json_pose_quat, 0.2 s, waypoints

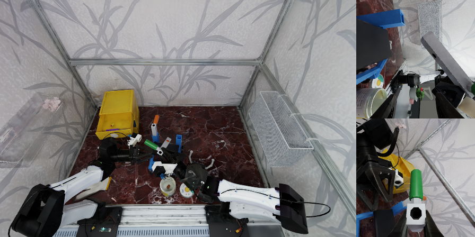R 194 -4 297, 72 70 2, 42 -46 78, 22. L 227 68 211, 11 -99 -11, -9 -12 99, 53. Camera -119 -61 903, 63 -1 -77, -1 -100 1
{"right": {"position": [0.194, -0.004, 0.297], "rotation": [0.043, 0.470, 0.516, 0.714], "gripper": 0.022}, "left": {"position": [0.227, 0.068, 0.211], "rotation": [0.663, 0.745, 0.002, 0.073], "gripper": 0.053}}

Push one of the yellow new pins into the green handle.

{"right": {"position": [0.225, -0.016, 0.293], "rotation": [0.035, 0.578, 0.452, 0.678], "gripper": 0.012}, "left": {"position": [0.237, 0.065, 0.221], "rotation": [0.650, 0.751, -0.025, 0.115], "gripper": 0.051}}
